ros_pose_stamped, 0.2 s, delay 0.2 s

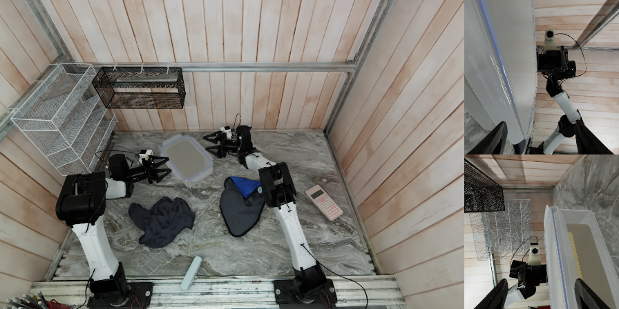R 574 42 109, 22 97 -9, -5 -8 -100, 66. L 453 203 111, 42 -90 -9, 6 -7 100, 71. Camera -122 -64 890, 63 -1 -78, -1 -100 0
right_pose: {position: {x: 0.5736, y: 0.0417, z: 0.1088}, orientation: {x: -0.731, y: 0.093, z: -0.066, w: 0.673}}
right_gripper: {position: 0.0663}
left_pose: {position: {x: 0.4531, y: 0.2028, z: 0.1107}, orientation: {x: 0.719, y: 0.169, z: 0.140, w: 0.659}}
left_gripper: {position: 0.0710}

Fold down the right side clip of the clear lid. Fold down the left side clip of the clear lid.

right_pose: {position: {x: 0.5573, y: 0.0683, z: 0.1098}, orientation: {x: -0.733, y: 0.077, z: -0.050, w: 0.674}}
right_gripper: {position: 0.0718}
left_pose: {position: {x: 0.4622, y: 0.1899, z: 0.1078}, orientation: {x: 0.724, y: 0.183, z: 0.156, w: 0.646}}
left_gripper: {position: 0.0711}
